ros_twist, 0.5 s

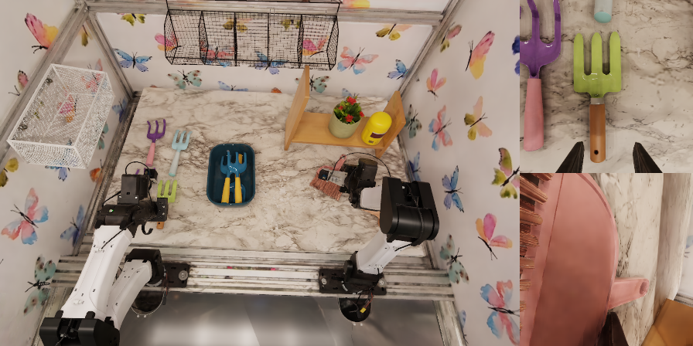R 385 -325 13, 76 2 -65, 65 -12 75, 0. L 184 303 98, 46 1 -89, 2 -100 0, 44. Camera -126 -6 914, 48 0 -88, 3 -100 2

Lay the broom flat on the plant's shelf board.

right_twist: {linear: {x: 0.001, y: 0.007, z: 0.045}, angular: {x: 0.29, y: -0.05, z: -0.39}}
right_gripper: {position: 0.018}
left_twist: {linear: {x: -0.001, y: 0.001, z: -0.001}, angular: {x: 0.00, y: 0.01, z: 0.01}}
left_gripper: {position: 0.044}
